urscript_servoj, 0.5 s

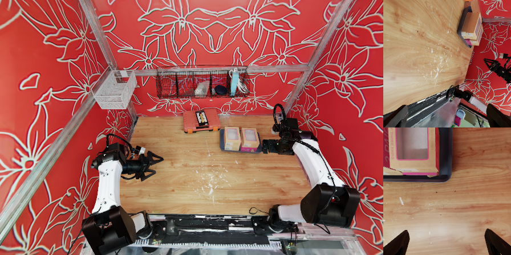R joints -9 78 70 -60 0 -1, 303 -351 174, 38 -4 -92, -13 -99 -2, 93. L joints 19 70 60 -77 55 -6, 223 234 212, 29 -77 -57, 24 -52 82, 92. Camera -135 55 868, 67 1 -74, -3 -100 -4
servoj([-0.1518, 1.3634, 1.2166, -1.0466, -0.0040, -0.0181]) # right
rq_move(1) # right
servoj([0.3260, 1.2145, 1.0496, -1.3481, 0.9522, -0.1113]) # left
rq_move(3) # left

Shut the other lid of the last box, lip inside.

servoj([-0.1722, 1.3085, 1.1725, -1.0622, -0.0180, -0.0414]) # right
rq_move(0) # right
rq_move(1) # left
